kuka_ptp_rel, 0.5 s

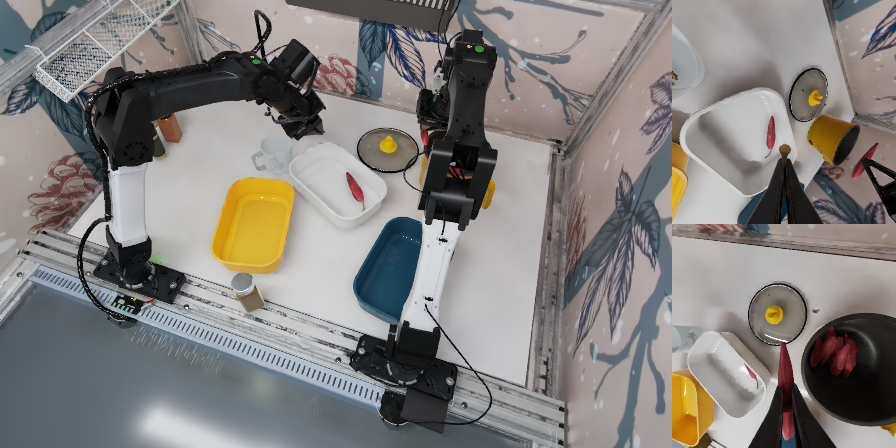R joints 6 129 135 -78 -15 -5, 490 -208 193, 27 30 -91, 26 -94 -23, 11. L joints -33 112 99 -44 4 -79, 417 26 173, 42 -34 -84, 59 -60 54, 4. Camera -252 -246 842, 53 18 -83, 33 -94 0

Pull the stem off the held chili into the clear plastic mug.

R: PTP_REL {A1 -4.12, A2 -0.68, A3 -5.89, A4 8.47, A5 13.32, A6 -8.81}
R: GRIP(9.2)
L: PTP_REL {A1 9.77, A2 16.51, A3 23.40, A4 -25.76, A5 -2.87, A6 4.95}
L: GRIP(2.0)
